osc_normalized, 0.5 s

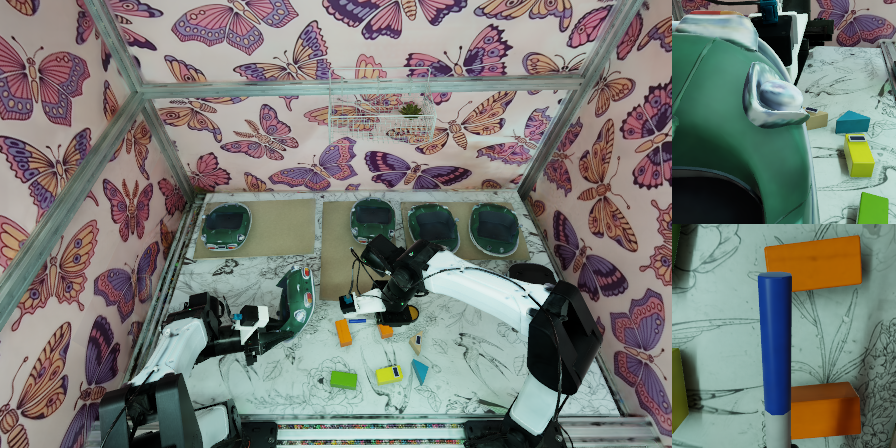R 227 -28 113, -5 24 -97, 99 13 -2, 7. L 181 177 169, 22 -96 -15, -98 -21 -3, 19. Camera -116 61 883, 63 1 -77, -1 -100 -2

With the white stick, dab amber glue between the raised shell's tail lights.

[0.066, 0.099, -0.289, -0.284, -0.017, 0.105, 1.00, -0.002, -0.002, -0.001, -0.002, -0.003, -0.001, 1.00]
